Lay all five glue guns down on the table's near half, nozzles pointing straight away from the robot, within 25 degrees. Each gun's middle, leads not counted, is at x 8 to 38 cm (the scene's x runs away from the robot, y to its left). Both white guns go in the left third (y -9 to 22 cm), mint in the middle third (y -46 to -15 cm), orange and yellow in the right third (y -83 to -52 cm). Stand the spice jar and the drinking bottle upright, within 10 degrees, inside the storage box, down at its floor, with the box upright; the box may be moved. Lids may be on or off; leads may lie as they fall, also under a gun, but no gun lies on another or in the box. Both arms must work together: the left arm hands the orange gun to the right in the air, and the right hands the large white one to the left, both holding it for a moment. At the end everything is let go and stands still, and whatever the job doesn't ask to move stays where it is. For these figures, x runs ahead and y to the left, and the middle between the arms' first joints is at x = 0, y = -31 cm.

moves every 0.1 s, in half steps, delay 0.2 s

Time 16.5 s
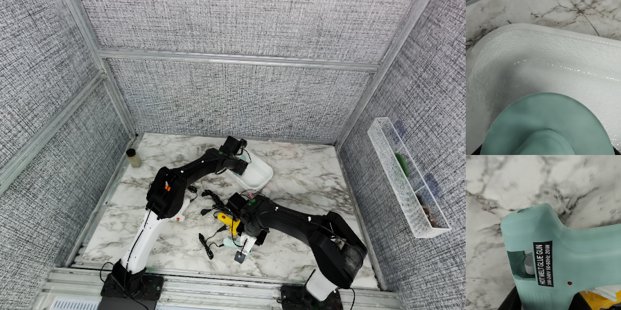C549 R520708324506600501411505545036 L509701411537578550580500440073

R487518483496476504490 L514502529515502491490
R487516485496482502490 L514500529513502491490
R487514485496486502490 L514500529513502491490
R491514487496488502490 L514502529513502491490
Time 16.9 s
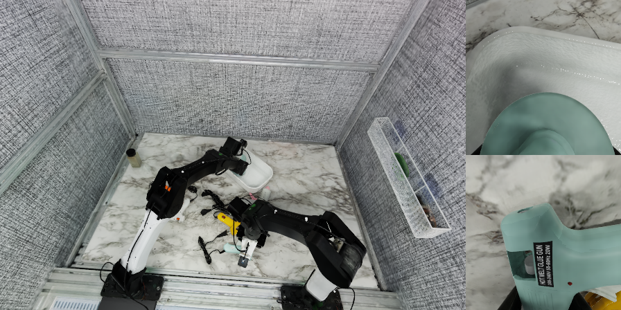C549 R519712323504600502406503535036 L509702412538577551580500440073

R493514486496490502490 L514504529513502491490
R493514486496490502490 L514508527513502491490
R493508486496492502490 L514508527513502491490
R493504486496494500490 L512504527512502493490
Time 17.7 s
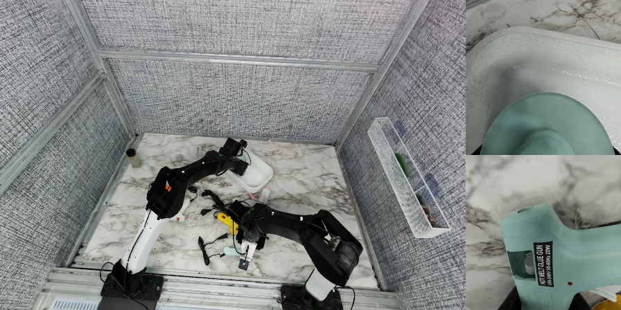C549 R519716322503600502405502531036 L510703413539576552580500440073

R495496488496496500490 L507500518508502495490
R497496490 L503498514506502498490
R497496492 L499498508
R500496496 L498498504
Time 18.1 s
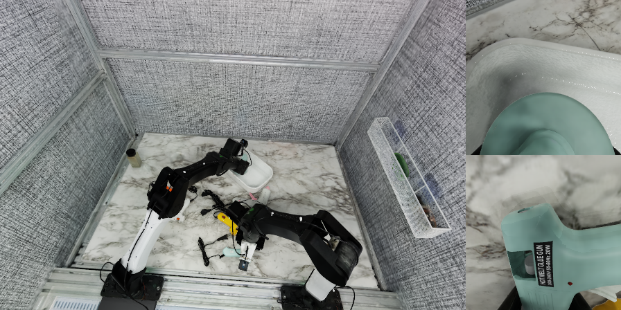C549 R518716322503600502405502530036 L511703415541573555580500440073

L498498502
R500496502
R498496504
R498496504
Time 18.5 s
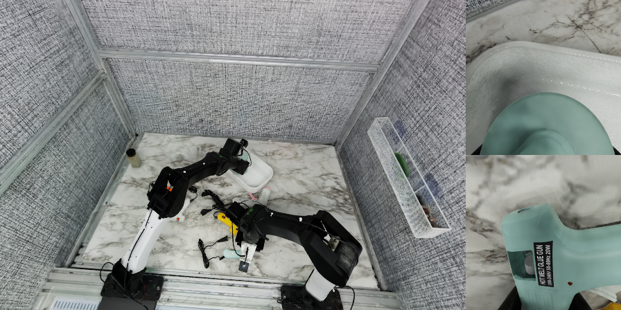C549 R518716320503600500404503529036 L511703415542572555579501439073

R498496504
R498498504
R498498504
R498498504
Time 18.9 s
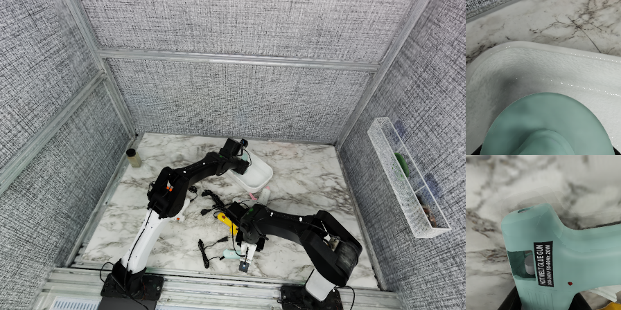C549 R518716320503600500404503528036 L511703415542572555579501439073

R498498504
R498498504
R498498504
hold
R500500502500500500525 L500498500500500498516
R500500502500500500525 L500498500500500498516
R500500502500500500522 L500498500500500500515
hold
L504498498
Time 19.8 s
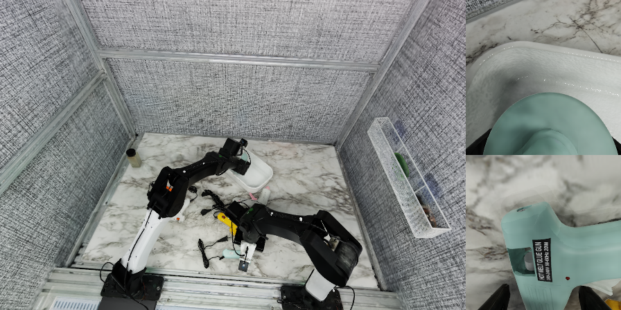C549 R518715321503600501404502528059 L511703416542572555579501439087

L504500498
R502478498 L497474488
R502452498500504500500 L490450479
R502444498500514500500 L477428463498494500500
R504446498500526500500 L467404452496488500500
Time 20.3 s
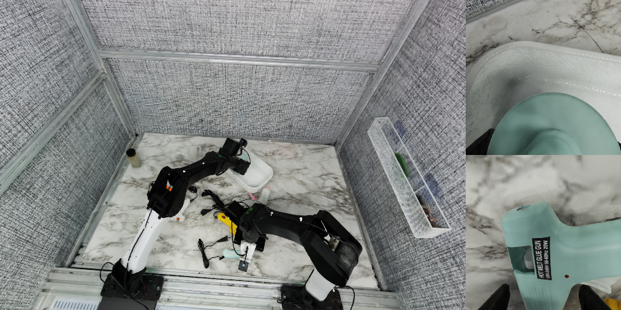C549 R518714321503600500404503528059 L510703416542572555580501439088

R508462493498532498500 L465388452498484498500
R508474493496538496500 L445396466500480496500
R506478496498540498500 L424426469498478498500
R500478500498542500500 L408458468494476502500
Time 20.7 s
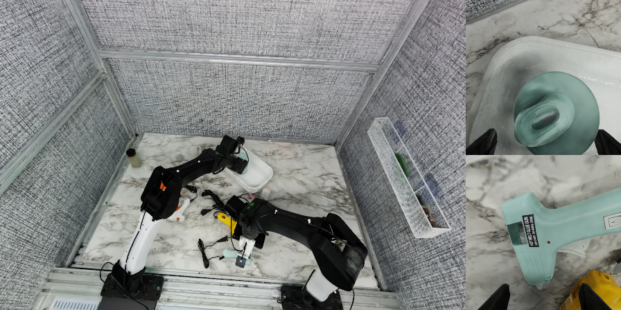C549 R517707322502600501407502536059 L506694412539574555582500442088

R496480504500542500500 L394476479494476502500
R493478509500542500500 L389476490496476502500
R489478511500544500500 L391470494498476500500
R487482515498544498500 L397462495502478498500
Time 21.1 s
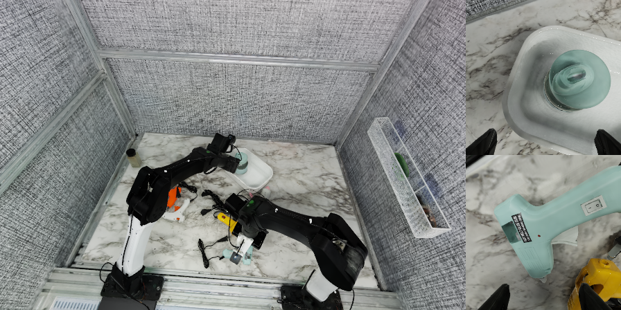C549 R516705322502600500414502552059 L494691408533576556586500450088

R487486517496544496500 L403462493504478498500
R487490519496544496500 L403464493504478498500
R485488521496544496507 L406466497506478496500
R482486525496544496507 L404466497506478496500
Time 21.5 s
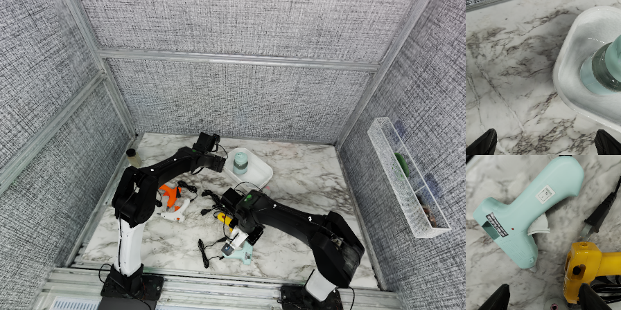C549 R512701325501600501425500566059 L478691407525578557591500459088

R478484528496544496500 L406468497506478498500
R480486527496544496507 L405466495506478498495
R482488527496546496507 L407466494506478498495
R484490525496544496500 L407470492506478498500
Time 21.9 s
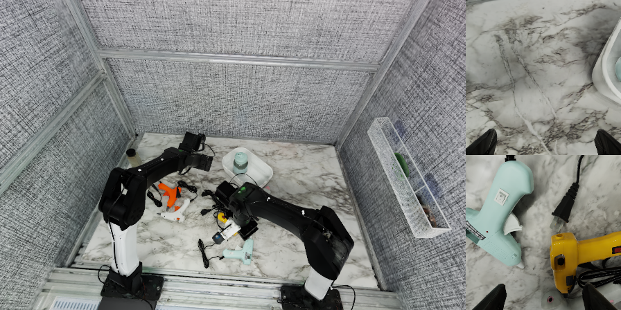C549 R508697330501600501438500579067 L463690408519579558595500469087

R484492525496546496506 L407470494508478497500
R484492525496546496506 L405472493508480497500
R484492525496544496500 L409472492508480499500
R482494527496544496507 L409472492508480499495
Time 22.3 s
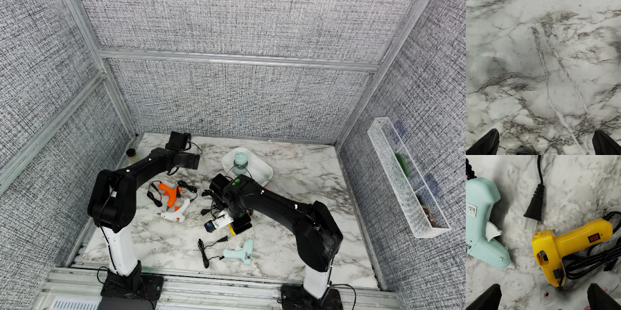C549 R503694335501600500454500589076 L448690408513579560598500479084

R484496525496546496507 L411472492508482499495
R484498525496544496500 L413472492508484499500
R486500523496544496505 L413472492510484499500
R488502523496546496505 L413474490510484499500
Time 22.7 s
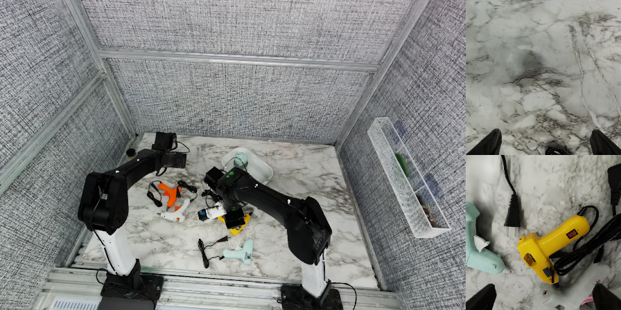C549 R499692339501600500471500596083 L434690408506579561600501490079

R489504521496544496500 L419474490510486499500
R491508519496546496500 L419474492510486501500
R491512517496546496500 L419472492510486499500
R491512517496544496500 L425474491510488499500
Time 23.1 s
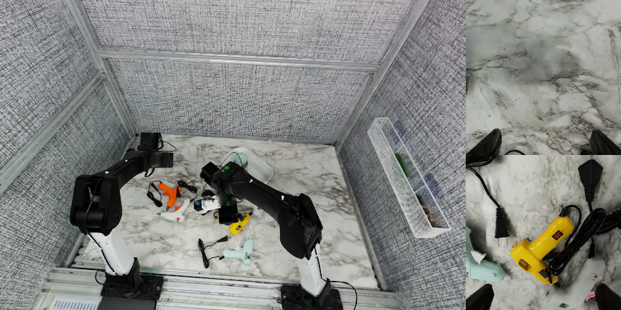C549 R495691343501600499489501599088 L418690408498578563600501501079

R493516517496544496500 L423474491510486499500
R493518515498546498500 L421474492512486499500
R495520512498544498500 L429474491512488499500
R497522510498542498500 L433476491510490499500
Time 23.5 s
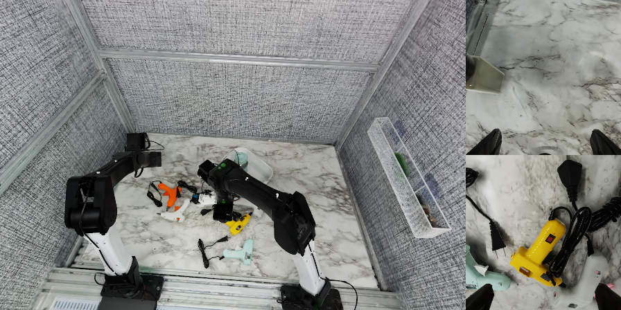C549 R493691345501600498507502600088 L405690408492577564599502510079

R495522512500540500500 L445476492510492499500
R497522510500536500500 L453478493510494499500
R495520512500532500500 L464478495510494499500
R495522512500526500500 L472482496508496499500
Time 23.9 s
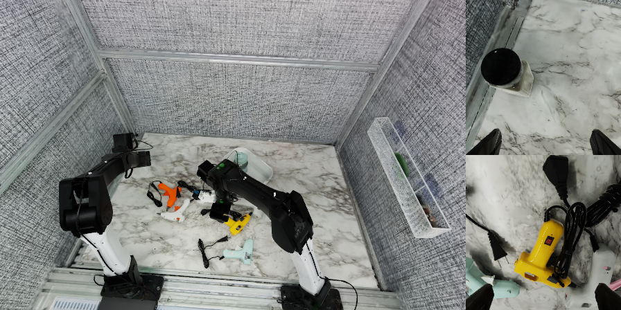C549 R493693345502600497524502597088 L393689407487575565598501518079

R495528510500526500500 L480484495506498500500
R495528512500526500500 L484486495
R497530510500526500500 L484486495506498500500
R499534508500524500500 L484486497506498500500
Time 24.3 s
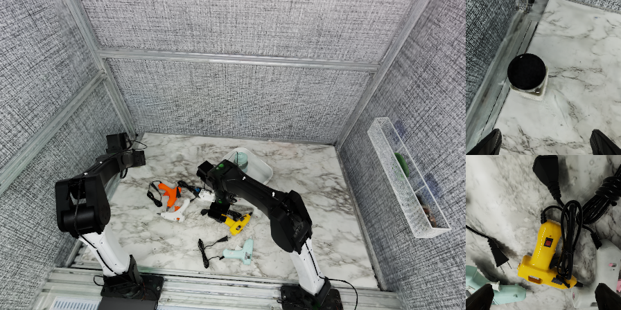C549 R492694346502600497534502594088 L387688407485574566598501522079

R501538508500524500500 L484486499506498500500
R500538506500524500500 L484488499506498500500
R501532508500520500500 L490488499
R499524508500516500500 L496490500
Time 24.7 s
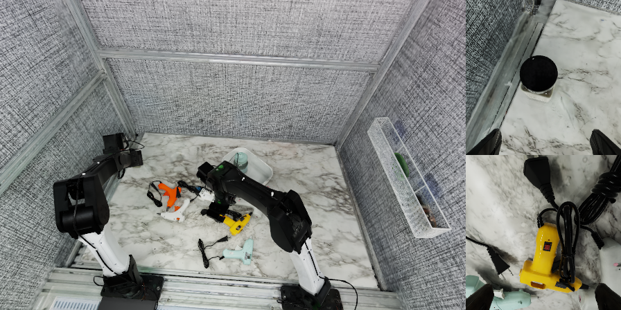C549 R492696346501600497543502590088 L384688407483573566597501524079

R501522508500510500500 L500490500
R500522506500508500500 L502490500
R500522506500508500500 L502492500
R502520506498508498500 L502492500
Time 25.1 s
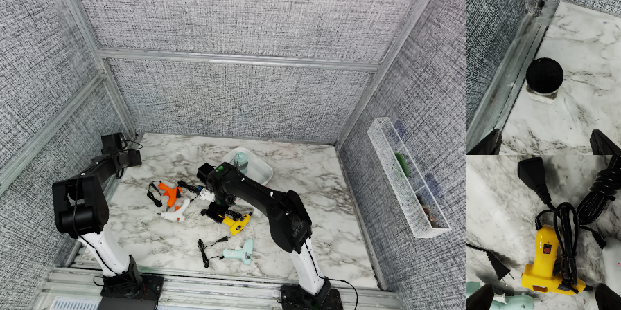C549 R492697346501600498547502588088 L383688407483573566597501524079

R502516504498506498500 L500492498
R500512504 L500494498
R498504502 L500494496
L502496496
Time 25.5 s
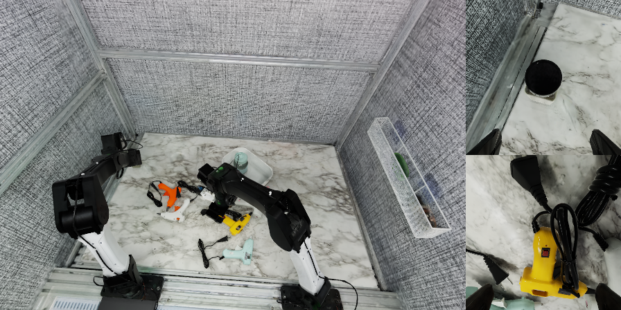C549 R492699346501600497549502587088 L383687407483572567597501524079

L502496496
L502496496
L502492498
L502492498
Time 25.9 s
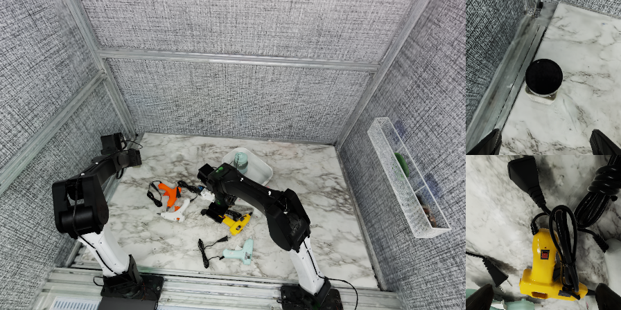C549 R492700347501600497550502587088 L383688407484572567597500524079

L500492500
hold
hold
hold
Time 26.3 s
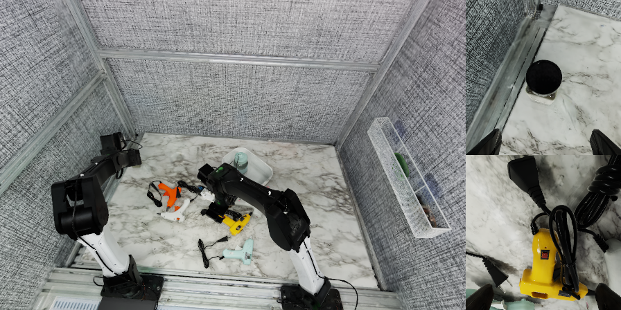C549 R492700347501600497550502587088 L383686407483572568597500524079

hold
R504524502500502500500 L493516521
R510552501 L485532539
R510572501 L482548557
R508574503502504500500 L480560564
R499556510504504504500 L484552551
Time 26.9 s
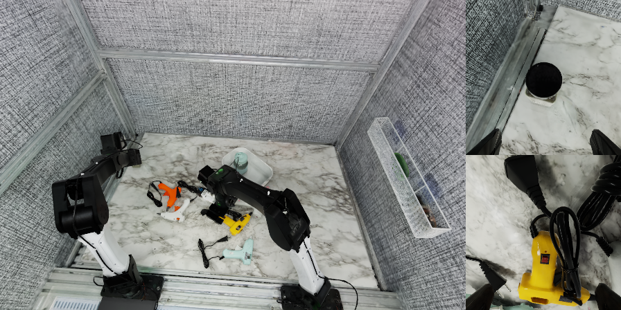C549 R493704346502600496550502587088 L383688409483572568597500524079

R497540512504502506500 L485540545
R497530510504502504500 L487526543
R499524508 L487524543
R502522504 L489528537
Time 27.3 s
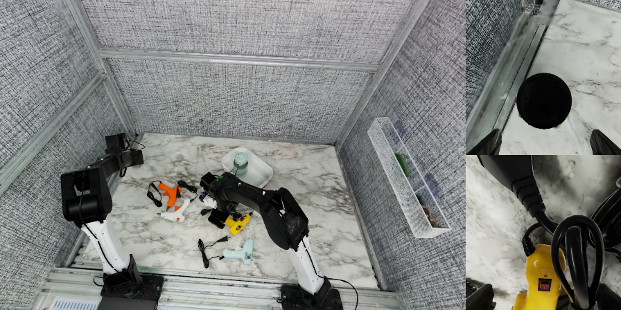C549 R494712346502600496551502586088 L381695415484573566597500524079

R504520502 L490528529
R506518500 L492526525
R506518500 L492524525
R508520497 L490524527
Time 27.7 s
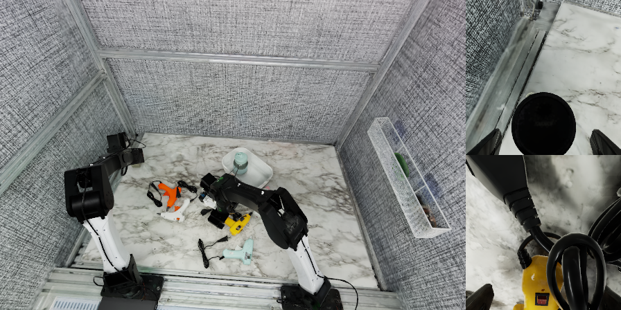C549 R493714347501600497551502586088 L380697418483572567597500524079

R508520497 L490528527
R508518497 L492528523
R506514500 L493524519
R506510500 L493520515
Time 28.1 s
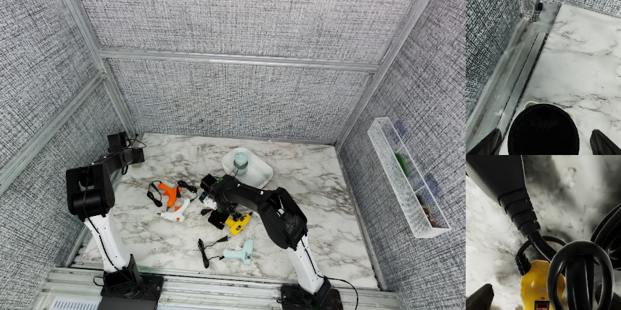C549 R493715347501600497551502586088 L380699420483572568597500524079

R506510500 L493516515
R506508500 L493516515
R506508500500502500460 L495516514500500500460
R506508498500502498460 L497516510498500500460
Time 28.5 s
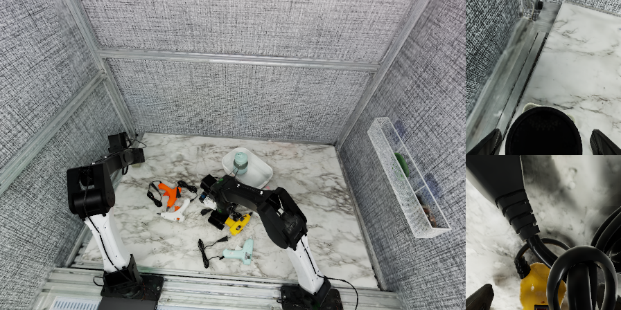C549 R493716347501600497551502586088 L379699421483572568597500524079

R506506498500502500460 L498512504498500500460
R504502500500500500460 L500510500498500498460
R502502500500500500460 L500510498498500498460
R502500500500500500463 L500510496498500498460
